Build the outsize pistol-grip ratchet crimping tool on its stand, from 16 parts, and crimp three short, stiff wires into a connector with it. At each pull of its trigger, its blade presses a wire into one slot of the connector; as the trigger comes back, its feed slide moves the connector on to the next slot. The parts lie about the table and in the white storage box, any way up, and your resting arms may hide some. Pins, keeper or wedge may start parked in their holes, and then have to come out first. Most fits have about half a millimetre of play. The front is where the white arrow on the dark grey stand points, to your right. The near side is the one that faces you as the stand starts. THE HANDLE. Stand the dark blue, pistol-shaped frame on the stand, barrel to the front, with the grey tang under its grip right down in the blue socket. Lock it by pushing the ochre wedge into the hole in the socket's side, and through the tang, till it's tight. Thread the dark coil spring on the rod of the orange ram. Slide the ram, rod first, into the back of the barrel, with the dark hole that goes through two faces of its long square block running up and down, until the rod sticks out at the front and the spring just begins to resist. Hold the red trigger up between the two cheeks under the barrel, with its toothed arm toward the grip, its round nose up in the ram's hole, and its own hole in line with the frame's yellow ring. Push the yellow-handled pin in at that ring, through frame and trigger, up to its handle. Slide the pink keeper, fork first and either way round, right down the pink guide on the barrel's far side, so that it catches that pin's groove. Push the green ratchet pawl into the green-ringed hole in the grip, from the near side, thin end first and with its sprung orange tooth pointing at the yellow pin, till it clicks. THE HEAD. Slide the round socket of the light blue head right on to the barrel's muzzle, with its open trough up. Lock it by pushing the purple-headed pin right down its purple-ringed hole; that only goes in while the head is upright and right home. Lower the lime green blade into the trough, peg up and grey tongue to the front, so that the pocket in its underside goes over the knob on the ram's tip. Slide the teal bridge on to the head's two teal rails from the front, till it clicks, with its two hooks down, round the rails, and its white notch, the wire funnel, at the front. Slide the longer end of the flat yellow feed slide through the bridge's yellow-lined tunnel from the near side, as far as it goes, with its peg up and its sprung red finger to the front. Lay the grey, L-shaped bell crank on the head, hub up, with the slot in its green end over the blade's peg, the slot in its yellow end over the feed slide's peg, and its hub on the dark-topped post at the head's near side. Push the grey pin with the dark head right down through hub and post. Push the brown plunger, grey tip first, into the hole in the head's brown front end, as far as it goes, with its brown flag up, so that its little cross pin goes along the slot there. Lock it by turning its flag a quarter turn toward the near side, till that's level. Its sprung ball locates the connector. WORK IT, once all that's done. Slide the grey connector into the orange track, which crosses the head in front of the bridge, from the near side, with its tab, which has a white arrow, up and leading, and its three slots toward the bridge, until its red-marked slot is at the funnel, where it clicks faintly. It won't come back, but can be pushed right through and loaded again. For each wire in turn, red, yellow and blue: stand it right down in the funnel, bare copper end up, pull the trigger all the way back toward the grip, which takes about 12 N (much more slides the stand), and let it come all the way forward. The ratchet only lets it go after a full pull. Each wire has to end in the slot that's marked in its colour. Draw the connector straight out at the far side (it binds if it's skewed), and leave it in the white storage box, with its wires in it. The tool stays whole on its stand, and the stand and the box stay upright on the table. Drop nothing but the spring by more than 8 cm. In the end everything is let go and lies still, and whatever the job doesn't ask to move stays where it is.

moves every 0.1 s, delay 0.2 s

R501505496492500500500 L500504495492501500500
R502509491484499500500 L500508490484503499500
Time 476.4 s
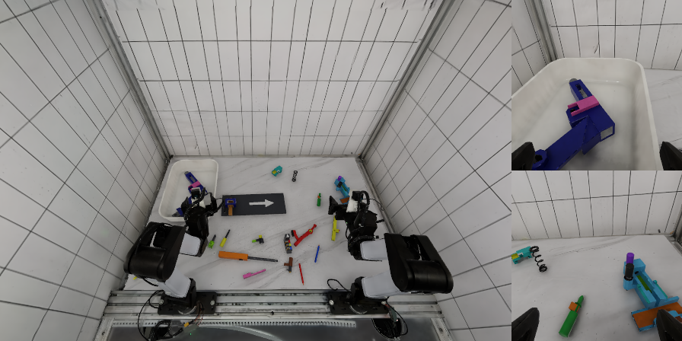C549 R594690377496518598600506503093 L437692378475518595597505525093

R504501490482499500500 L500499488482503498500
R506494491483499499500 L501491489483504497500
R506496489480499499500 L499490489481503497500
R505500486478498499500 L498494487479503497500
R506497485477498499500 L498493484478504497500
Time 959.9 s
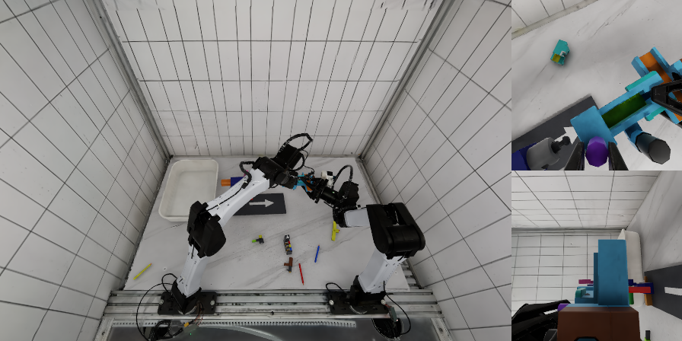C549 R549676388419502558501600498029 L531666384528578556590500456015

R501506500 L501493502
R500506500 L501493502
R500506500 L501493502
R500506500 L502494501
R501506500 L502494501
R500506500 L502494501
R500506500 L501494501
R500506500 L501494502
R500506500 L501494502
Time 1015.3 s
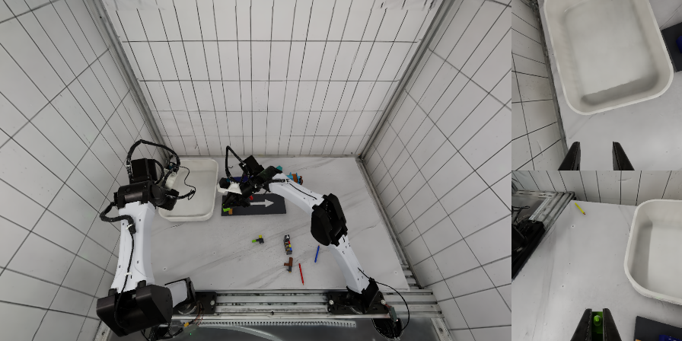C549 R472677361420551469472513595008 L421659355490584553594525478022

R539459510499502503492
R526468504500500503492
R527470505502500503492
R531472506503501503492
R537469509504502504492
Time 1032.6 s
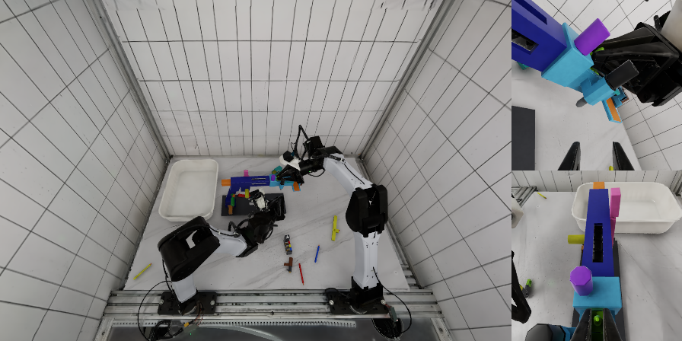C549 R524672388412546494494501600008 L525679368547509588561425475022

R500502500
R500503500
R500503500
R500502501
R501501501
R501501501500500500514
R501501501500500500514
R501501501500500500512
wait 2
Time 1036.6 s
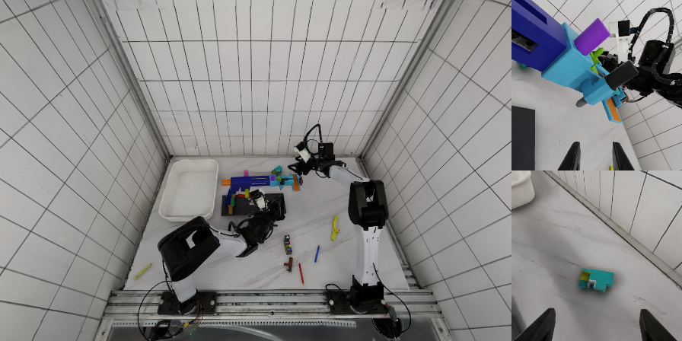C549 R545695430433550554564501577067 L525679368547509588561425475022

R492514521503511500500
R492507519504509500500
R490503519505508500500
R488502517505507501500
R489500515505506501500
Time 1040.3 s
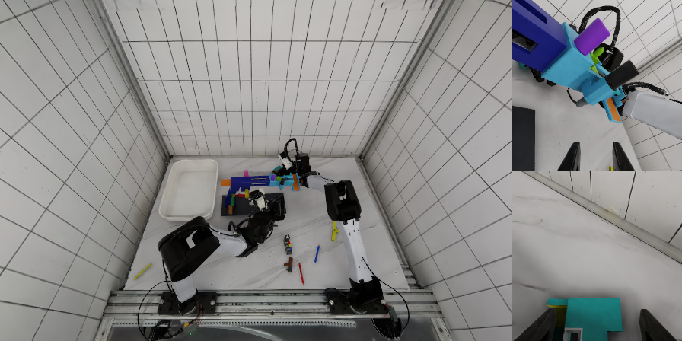C549 R532717442443551565575500566044 L525679368547509588561425475022

R498499499500499500460
R498500499500499500460
R498500499500499500460
R498485499
R499470498
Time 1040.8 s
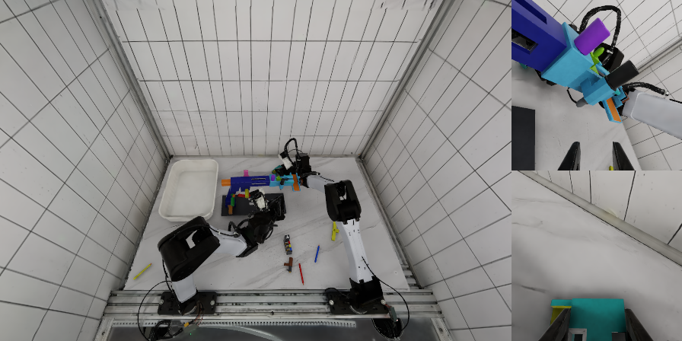C549 R532717442443550565575500566042 L525679368547509588561425475022

R499471498
R499472498
R499471499
R499471500
R499472501503499501490
R498477502503499501490
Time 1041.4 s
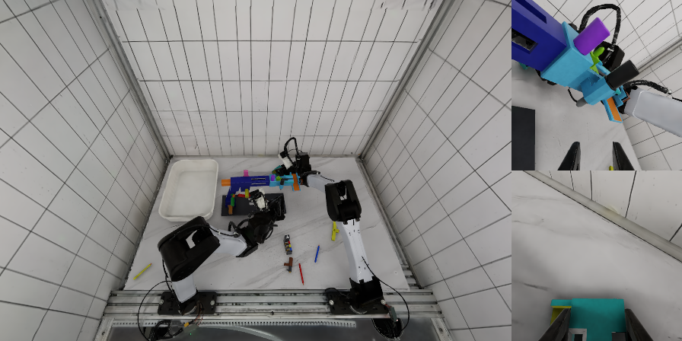C549 R532716441443553563575501566042 L525679368547509588561425475022

R499488501
hold
R501507499
R501507499
R501507499
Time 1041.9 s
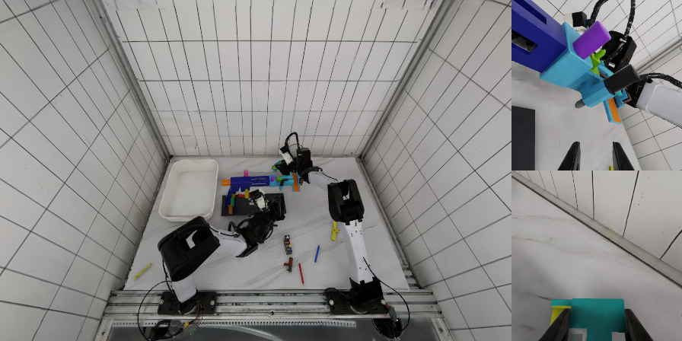C549 R532708442442550565575500567042 L525679368547509588561425475022

R501507499
R501507499
R501507499
R501506499
R501506499
R501507499
R511505488500496500490
R521504477501492500490
R530498469503489500490
R526481484507491502490
R529468490510493502490
R529471486509492502490
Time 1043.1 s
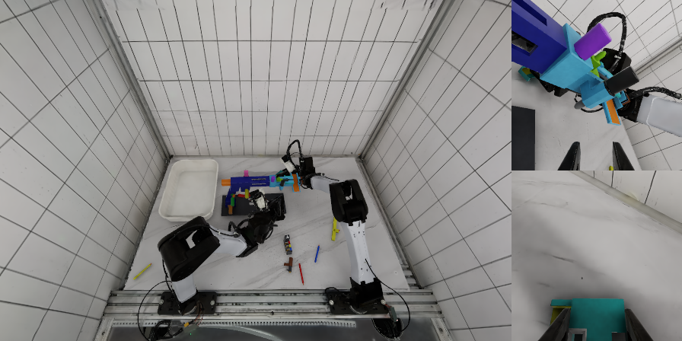C549 R538715431437553556568503573042 L525679368547509588561425475022

R532481475506491501490
R527485481506492501490
R529487481505493501490
R529487478505492501490
R533488472505491501490
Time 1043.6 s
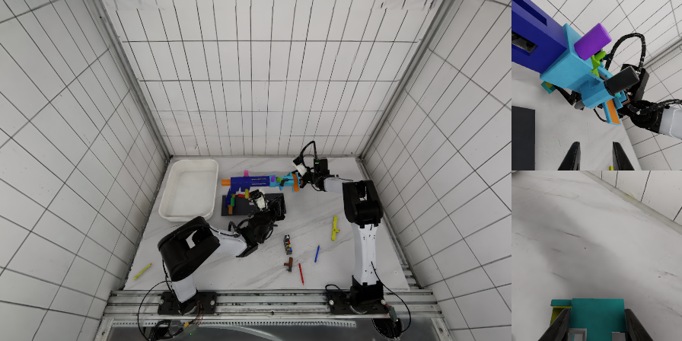C549 R547712424432551553562502578042 L525679368547509588561425475022

R528486480505492501490
R529487479504493500490
R530491476503492500490
R533494470501492500490
R529495476501494500490
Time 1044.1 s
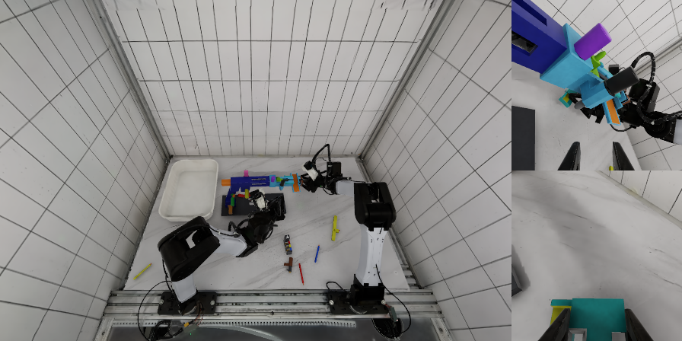C549 R558711415428549549555499583042 L525679368547509588561425475022

R524501479500495501490
R517506481499496501490
R514510482498497501490
R512509485497497501490
R512505489498498502490
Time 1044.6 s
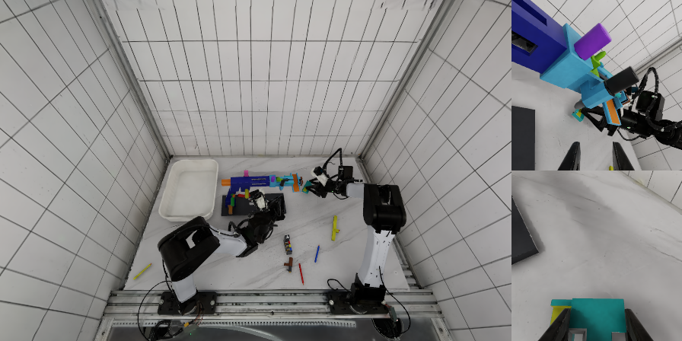C549 R567712408426550545551498586042 L525679368547509588561425475022

R508506493
R503508495
R500511496497499502490
R499513497497500502490
R499516497497500502490
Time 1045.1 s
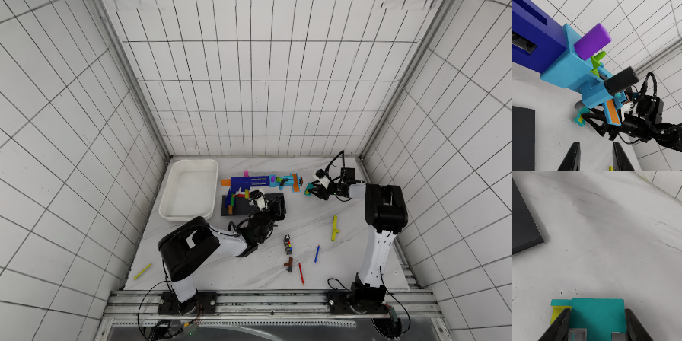C549 R569713407425549545550497587042 L525679368547509588561425475022

R499519498497500502490
R499519496496500502490
R499516495495500502490
R499513495495500502490
R500512495495500502490
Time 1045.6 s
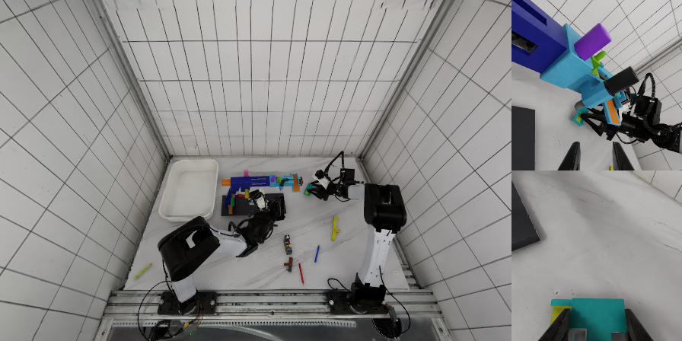C549 R569715407425548545550496587042 L525679368547509588561425475022

R500512495495500502490
R500512495495500502490
R500510496495500502517
R500507497496500501517
R501503498498500501516
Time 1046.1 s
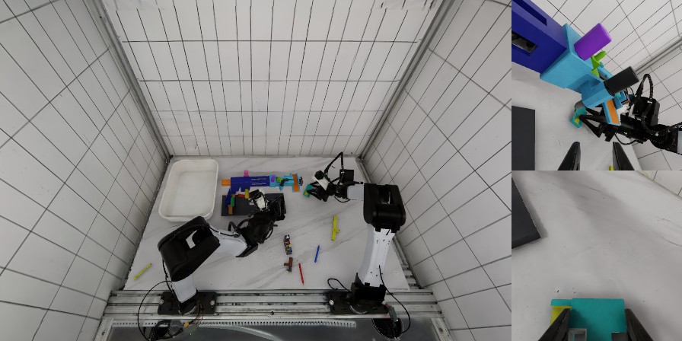C549 R568717407425549544550498587050 L525679368547509588561425475022

hold
hold
hold
hold
hold
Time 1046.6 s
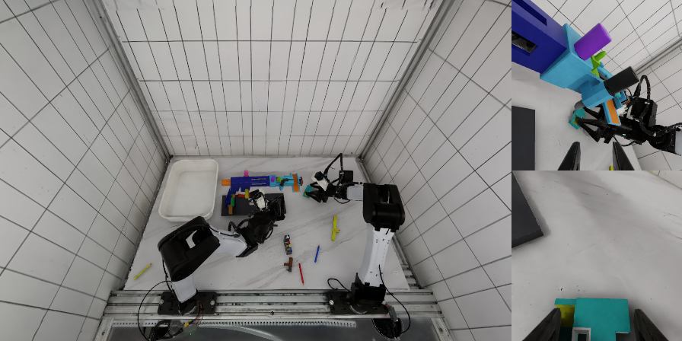C549 R568718406424549543549500587058 L525679368547509588561425475022

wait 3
R507482497500501499500
R515466493499502499500
R516463496497510498500
R515461502496517497500
R509473503494522496500
R507488502490525495500
R504495503489527495500
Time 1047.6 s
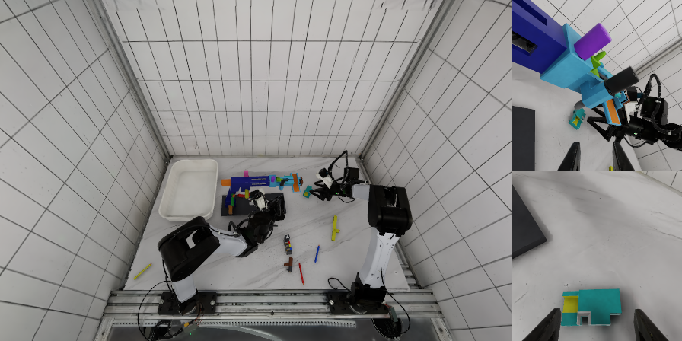C549 R572710404430553548559506580058 L525679368547509588561425475022

R503493505490529494500
R505488507491530494500
R507486508492530494500
R508487507492531494500
R509490503490531494500
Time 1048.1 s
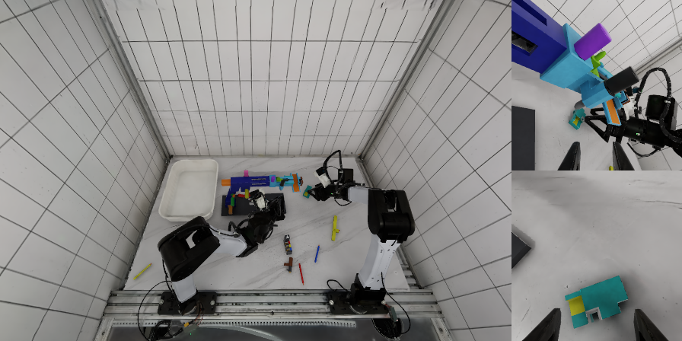C549 R571712404448566554580516558058 L525679368547509588561425475022

R509492501489531494500
R509491500490531493500
R510486503491531493500
R510481505493530493500
R510479506493530493500
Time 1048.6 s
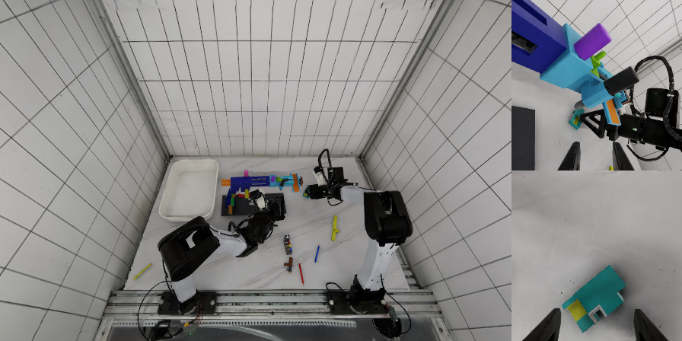C549 R570715402470579553595518526058 L525679368547509588561425475022

R510482503493530493500
R509486501491529492500
R509493498490529492500
R510498496488529492500
R510502493487529492500
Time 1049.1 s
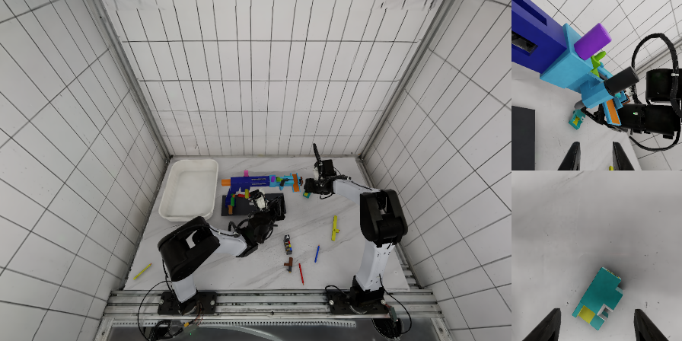C549 R569709404490586550599515494058 L525679368547509588561425475022

R510501491487528492500
R510499491487528491500
R509497494490523492500
R509496497494517492500
R508496497496513493500
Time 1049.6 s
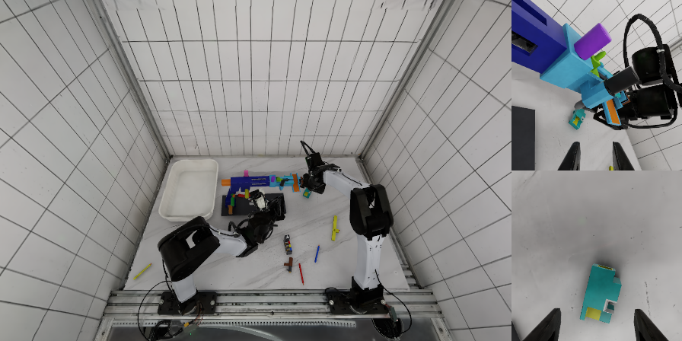C549 R568710404506593536593508463058 L525679368547509588561425475022

R506495500497511493500
R504494504499509494500
R505494503500506494500
R507495500500504494500
R507495500501503494500
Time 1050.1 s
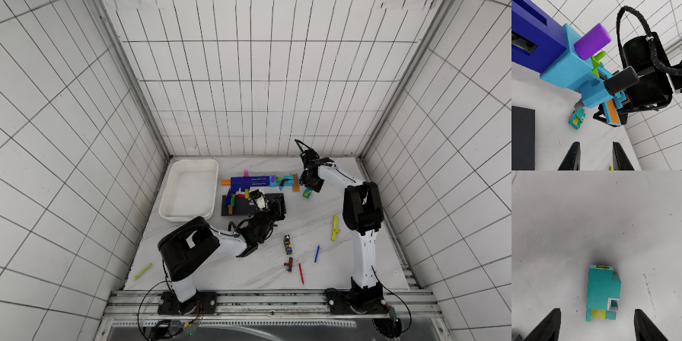C549 R567710404511595529588504453058 L525679368547509588561425475022

R507495501502502494500
R506495502502501494500
R506495502502501494500
R505496502502501495500
R504496502502501497500
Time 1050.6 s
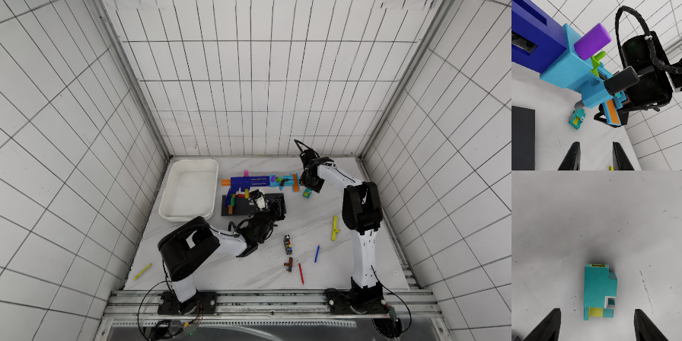C549 R568710404514595529587502451058 L525679368547509588561425475022

R502497502
R501498502
R500498501
R499498501
R499498501
